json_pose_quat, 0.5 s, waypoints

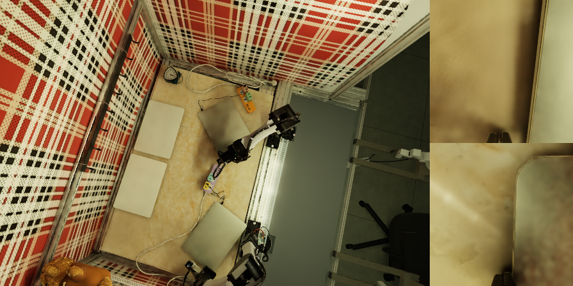R 189 -117 20, 3 -2 -100, 68 -73 4, 2. L 185 525 17, 1 1 -100, -38 -92 -1, 2. Camera 253 89 1406, 5 -17 -98, -96 -26 0
{"right": {"position": [0.189, -0.117, 0.020], "rotation": [0.016, 0.930, 0.367, 0.009], "gripper": 0.002}, "left": {"position": [0.185, 0.525, 0.017], "rotation": [0.005, -0.981, 0.196, -0.006], "gripper": 0.002}}

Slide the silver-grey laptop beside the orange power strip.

{"right": {"position": [0.208, -0.134, 0.015], "rotation": [0.071, 0.932, 0.354, 0.024], "gripper": 0.003}, "left": {"position": [0.185, 0.522, 0.018]}}
